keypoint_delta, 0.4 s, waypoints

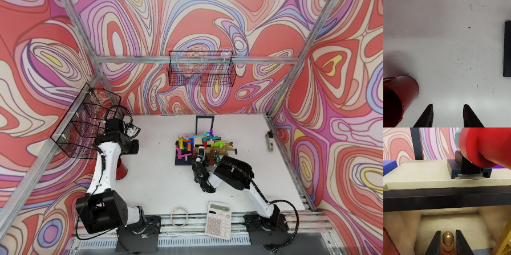R 66 838 506, 9 7 99, 100 0 -9, 16. L -291 690 426, 4 91 40, 100 -5 1, 33. Camera 890, 1 77 64, 100 -1 0

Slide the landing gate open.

R497503511516501499484501502 L500500500505500500496500500
